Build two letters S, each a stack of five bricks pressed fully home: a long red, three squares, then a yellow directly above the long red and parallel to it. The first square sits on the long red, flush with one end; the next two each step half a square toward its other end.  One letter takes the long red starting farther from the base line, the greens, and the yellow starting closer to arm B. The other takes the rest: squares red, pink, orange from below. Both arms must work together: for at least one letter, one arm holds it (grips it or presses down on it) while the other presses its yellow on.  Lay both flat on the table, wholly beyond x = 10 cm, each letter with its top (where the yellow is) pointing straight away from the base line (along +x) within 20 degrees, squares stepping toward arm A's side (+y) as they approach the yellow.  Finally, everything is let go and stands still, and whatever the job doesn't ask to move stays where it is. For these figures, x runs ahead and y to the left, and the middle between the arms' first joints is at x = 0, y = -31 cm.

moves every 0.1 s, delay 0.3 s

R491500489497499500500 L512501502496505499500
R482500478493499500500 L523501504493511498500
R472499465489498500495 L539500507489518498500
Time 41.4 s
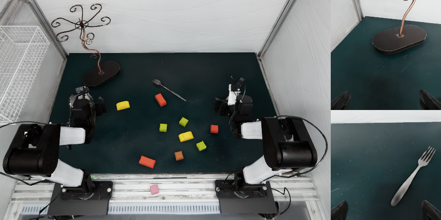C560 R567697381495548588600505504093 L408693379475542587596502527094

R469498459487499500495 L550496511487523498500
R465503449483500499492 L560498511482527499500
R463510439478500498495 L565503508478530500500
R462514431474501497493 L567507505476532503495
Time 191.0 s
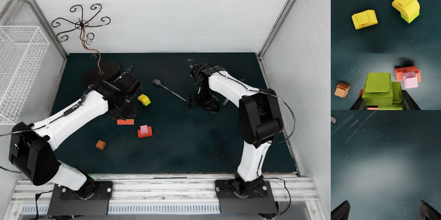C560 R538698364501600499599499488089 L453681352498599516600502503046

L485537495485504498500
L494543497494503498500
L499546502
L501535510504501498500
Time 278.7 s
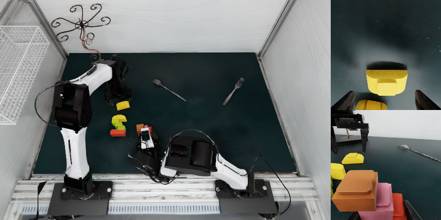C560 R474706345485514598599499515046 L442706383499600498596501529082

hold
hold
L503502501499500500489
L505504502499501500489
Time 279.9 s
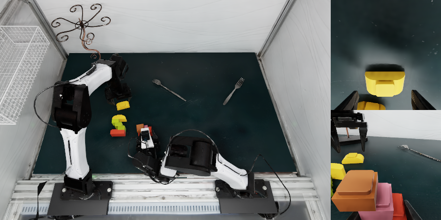C560 R474706345485514598599499515046 L442707384500600501596500530072

L502519496496500500500
L502518496496501500500
L502518496496501500500
L502518496496501500500
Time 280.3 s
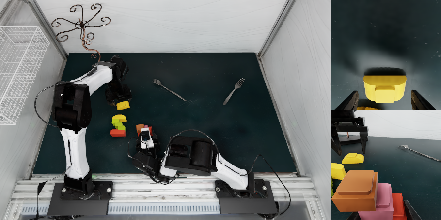C560 R474706345485514598599499515046 L442708384500600501595500530072

L501516496496501500500
L501510496
L500504498
hold
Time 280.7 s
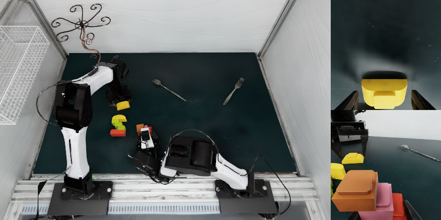C560 R474706345485514598599499515046 L442712384500600498595501530072

hold
hold
hold
L500498500
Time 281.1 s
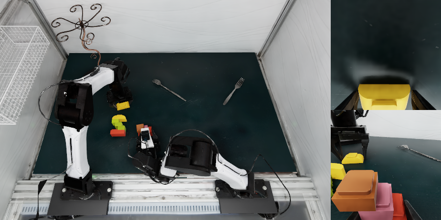C560 R474706345485514598599499515046 L442713384500600498596500529072

L500498500
L500498500500500501490
L500499500500500501490
L500498500500500500460
L500498500500500500460
L500487500500500500460
L500477500500500500460
L501454500501500500460
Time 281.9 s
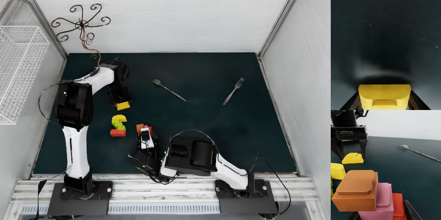C560 R474706345485514598599499515046 L442713384500600498596500529063

L502434501
L514428486502501500490
L524428469502503500490
L535440449500504500490
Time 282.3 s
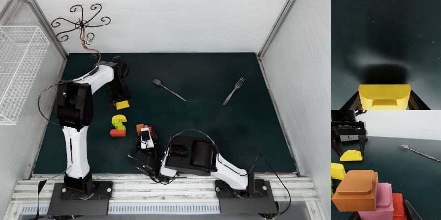C560 R474706345485514598599499515046 L443704384500600497596501529063

L540451441499504501490
L539461438499503501490
L538465439499501501490
L534468445500500501490
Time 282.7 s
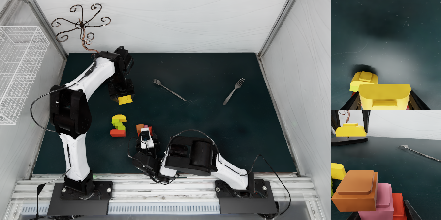C560 R474706345485514598599499515046 L454687373501600499598500521063

L531470451500499500490
L521489462
L513508471500497501490
L505524483500496501490
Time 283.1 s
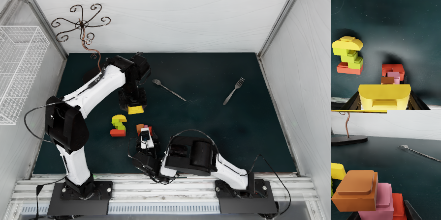C560 R474706345485514598599499515046 L468678355500600498599500513063

L503530496502495499490
L504523503505496497490
L507516506506496496490
L507505507506497496490
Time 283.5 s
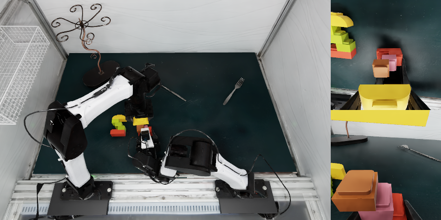C560 R474706345485514598599499515046 L471686345496600493599505513062

L505498508506497496490
L504495506504498497490
L502495503503498498490
L501495502503498499490
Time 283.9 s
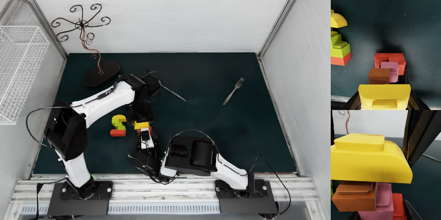C560 R474706345485514598599499515046 L472690347498600496599503515062

L501495502503498499490
L501495502503498499490
L500495501
L499497501
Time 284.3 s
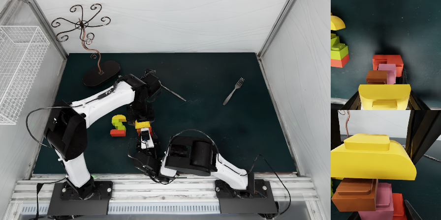C560 R474706345485514598599499515046 L472690347499600497599502516062

hold
hold
hold
hold
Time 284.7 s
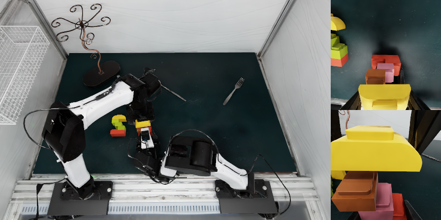C560 R474706345485514598599499515046 L472689347500600498599501517062

hold
L501504496499501499490
L502508493499501497490
L503509493499501497490
L504505496500501497490
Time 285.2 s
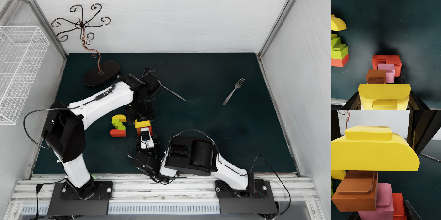C560 R474706345485514598599499515046 L472689347499600499599501517062

L506502500500500496490
L506501500500500497490
L504500499
L504499499
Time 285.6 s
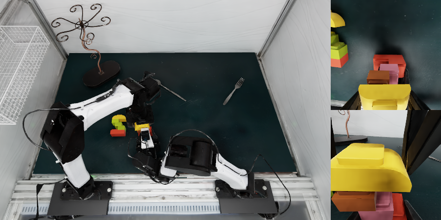C560 R474706345485514598599499515046 L471692346499600498599501516062

L503499499
L503499499
L503499499
L503499499
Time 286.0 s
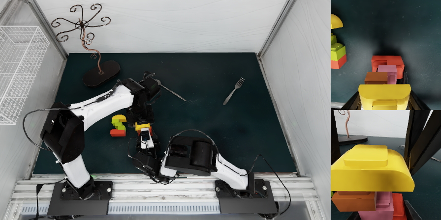C560 R474706345485514598599499515046 L472692346500600498599500516062

L502499499
hold
hold
hold
hold
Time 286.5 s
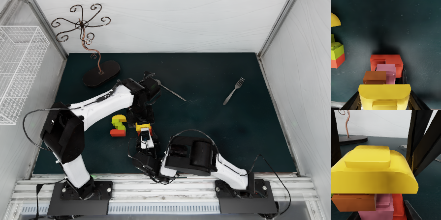C560 R474706345485514598599499515046 L472692345501600497599499516062

L501500501
L501501501
L501501501
L501502501
L500503501
L500504500
L500505500
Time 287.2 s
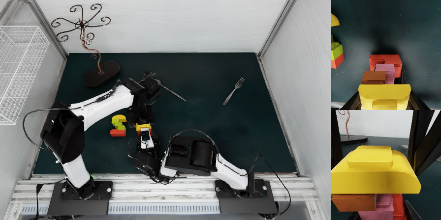C560 R474706345485514598599499515046 L473692345501600498599499516062

L499505499
L499505498
L498505498
L498504498
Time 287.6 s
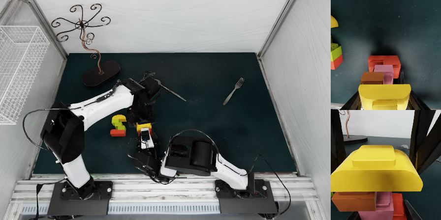C560 R474706345485514598599499515046 L473692346502600499599498516062

L498504498
L499504498
L499503499
L499502499
L499502499
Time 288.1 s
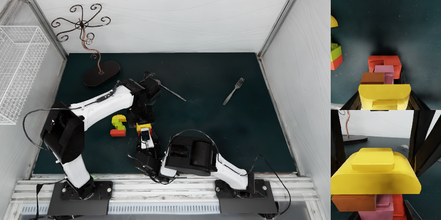C560 R474706345485514598599499515046 L473693346502600498599498516062

L500502500
L500502500
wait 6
L500503499
L500505499
L500507499
L500509498
L499512497498500501490
L499514496497500502490
L501511497
L500511496
L499510496497500502490
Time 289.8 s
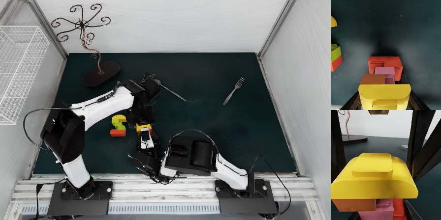C560 R474706345485514598599498515046 L473694346502600498599499516062

L499510496497500502490
L499505497498500501490
L499500498
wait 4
L500501499499500500514
L500502499499500500506
L500501500500500500514
L499498500500500499506
L499495501501500499505
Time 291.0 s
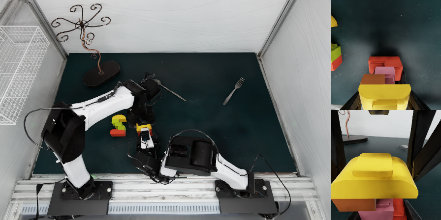C560 R474706345485514598599498515046 L473694345501600497599499516072

L499494501
L499483502
L499471502
L499452504
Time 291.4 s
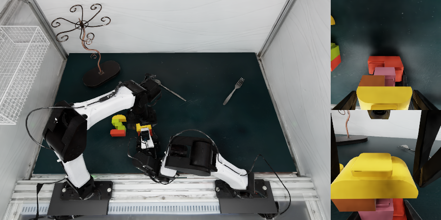C560 R474706345485514598599498515046 L473695345501600496599500516076

L498440503
L482450505
L465466506
L442493510500500502491
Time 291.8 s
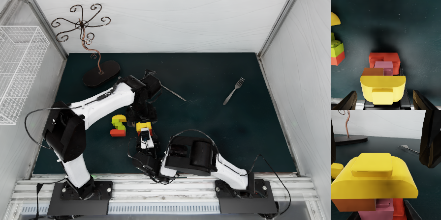C560 R474706345485514598599498515046 L474686347502600497599499516076

L431509517501501502491
L429520519502503502490
L433523525505505500495
L446520526507507500494
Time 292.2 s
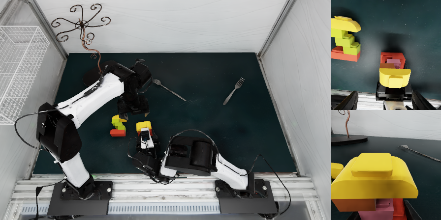C560 R474706345485514598599498515046 L457683350500600493598502522067

L454517526509508500500
L473513521509508500500
L485514515508507500500
L494508511506506500500
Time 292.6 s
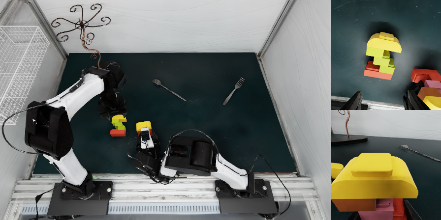C560 R474706345485514598599498515046 L439691355500600492598502522061

L496504509505504500500
L496500509505502501500
L495500507504501501500
L495499505503501501500
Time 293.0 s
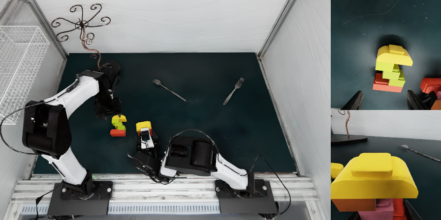C560 R474706345485514598599498515046 L438694357501600495598500518061

L495500504503501501500
L495500503
L497499502
L498497502
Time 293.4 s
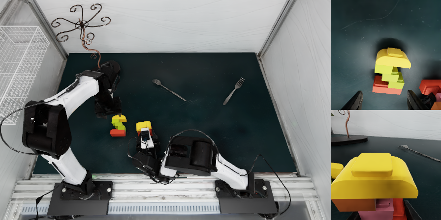C560 R474706345485514598599498515046 L437695358501600497599500517061

L500497502
L500497501
L500497501
L500497500
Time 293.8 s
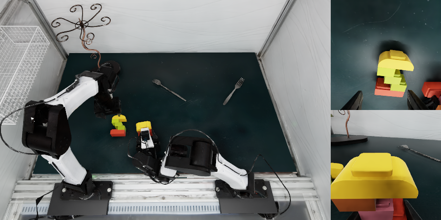C560 R474706345485514598599498515046 L436695358500600497599501516061

L500497500
L500497500
hold
hold
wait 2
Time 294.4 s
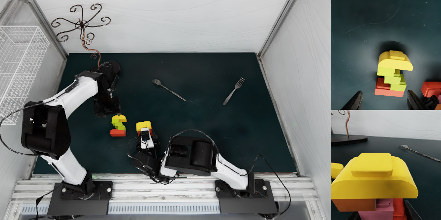C560 R474706345485514598599498515046 L436694359500600499599500516061

R500489500
R500478499
R500463500498500500500
R501453500496500500500
R503465499491500498500
R505484499486500495500
R505504500480500492500
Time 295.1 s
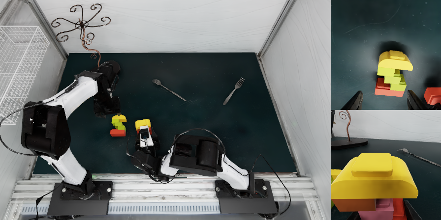C560 R474693345486515598599502514046 L436694359500600499599500516061

R507514499476500491500
R510515498472501491500
R512514496469501491500
R513513495466502492500
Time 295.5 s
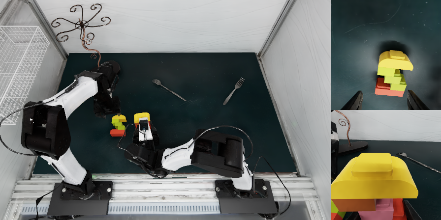C560 R474689345487527595599503513046 L436694359500600498599501516061

R515512494464502492500
R517512491463502492500
R518512489463502492500
R518510487463501492500
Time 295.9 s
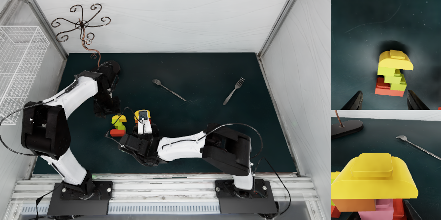C560 R475690347490553584599502510046 L436694358500600498599501516061

R517510486463501493500
R516511485462501493500
R516515484461501492500
R516519482461500491500
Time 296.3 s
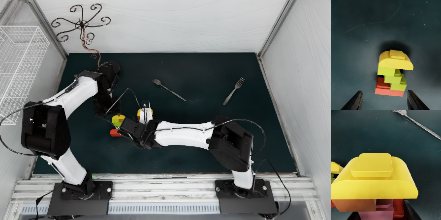C560 R478689348494579561600504506046 L436694358500600498599501516061

R517522480460499491500
R518520478459499491500
R517516479459499492500
R516516478461498493500
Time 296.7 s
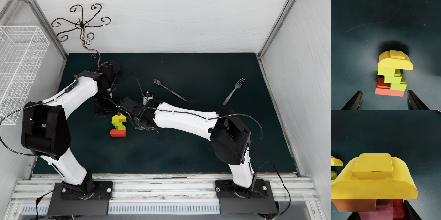C560 R479689348496593537600504501046 L436694358500600498599501516061

R516518476462498494500
R514527475469497494500
R512533476476497494500
R509533478484496495500
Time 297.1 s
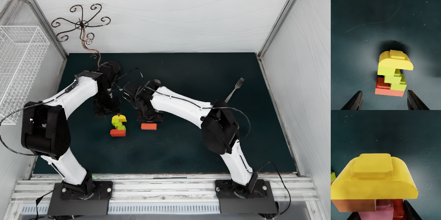C560 R481692349497600507600503497046 L436694358500600498599501516061

R507531482488497496500
R506525485491497497500
R504519489493497497500
R504514490494497497500
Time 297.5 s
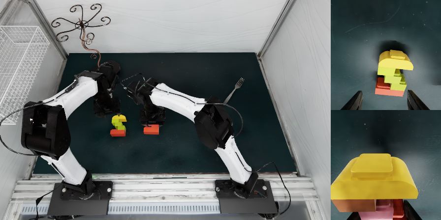C560 R483699346499600492600500498046 L436694358500600498599501516061

R504512490494498497500
R505512489493498497500
R506512489493498496500
R506511489494498496500
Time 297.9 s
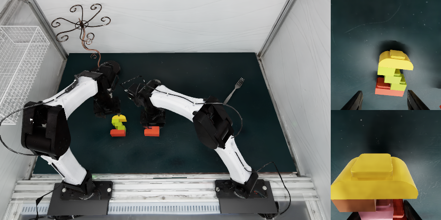C560 R483700346499600492600501498046 L436694358500600498599501516061

R506508491495498496500
R505503494497499498500
R503500497
R501499499
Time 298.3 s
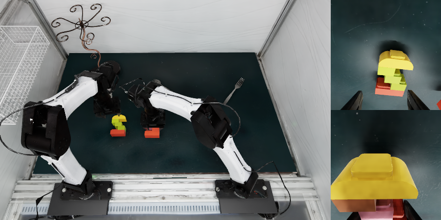C560 R484703344501599488600499500046 L436694358500600498599501516061

R500498500
R499497501
R499497501
R499497501
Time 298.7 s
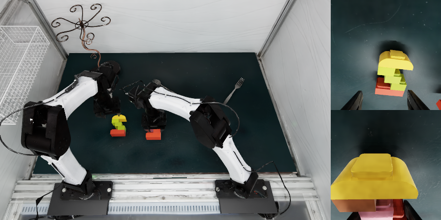C560 R485704343502599486600498500046 L436694359500600498599501516061

R499497501
R499497501
R499498501
R499497501
R499501501
R499506501
R499509501
R499511501
R498510502
R498509502
R498509502
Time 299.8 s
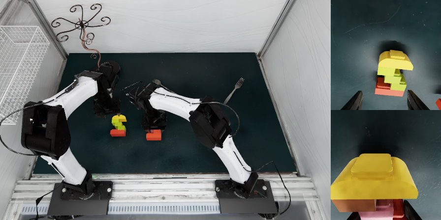C560 R485706343503599486600497500046 L436694359500600498599501516061

R498509501
R498508501
R498508501
R499507501
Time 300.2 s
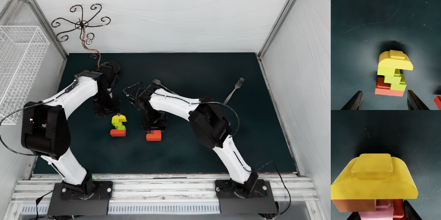C560 R485707343502599486600498500046 L436694359500600498599500516061

R500507500
R500507500
R500507500
R499505501
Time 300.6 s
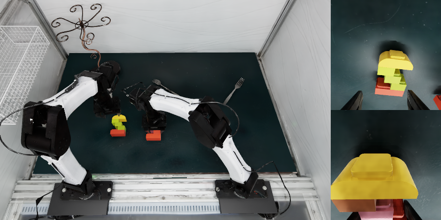C560 R485707343502599487600499500046 L436694359500600498599500516061

R500505500
R500504500
R501504499
R501503500
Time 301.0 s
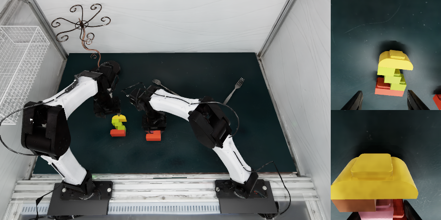C560 R484708343501599487600499500046 L436694359500600498599500516061

hold
hold
hold
hold
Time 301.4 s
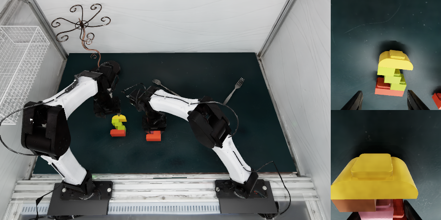C560 R484709343502599487600498500046 L436694359500600498599500516061

R500501499
R500502499
R500502500
R500502500
R500502500500500500514
hold
R500501500500500500511
R500500500
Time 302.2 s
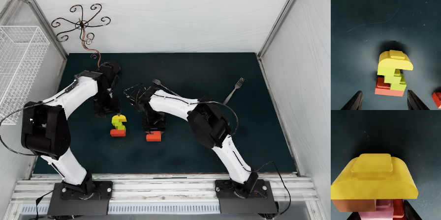C560 R484709343502599487600498500050 L436694359500600498599500516061

R500498500
R500497500
R500485500
R500473500
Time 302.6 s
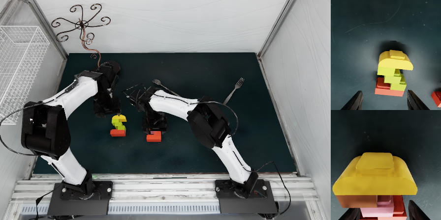C560 R484709343502599487600498500060 L436694359500600498599500516061

R500460503506500500500
R499451505511500501500
R501453505512501501500
R500452505513501502500
R498459506511501503500
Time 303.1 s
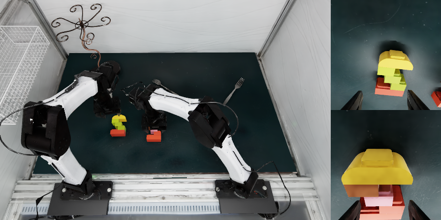C560 R485704343503599488600497500060 L436694359500600498599500516061

R499469506508501503500
R499476505506501502500
R499478504506500502500
R499478504505500502500
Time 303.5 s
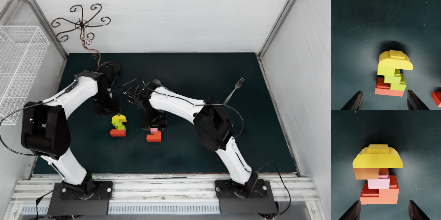C560 R485699344503600494600497500060 L436694359500600498599500516061

R498478504505500503500
R498479503505500503500
R498484502504500503500
R499491501
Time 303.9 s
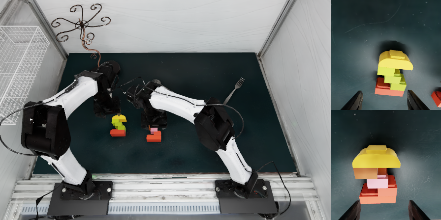C560 R485697344504600496600496500060 L436694359500600498599500516061

hold
R500504500
R500505500
R500505500
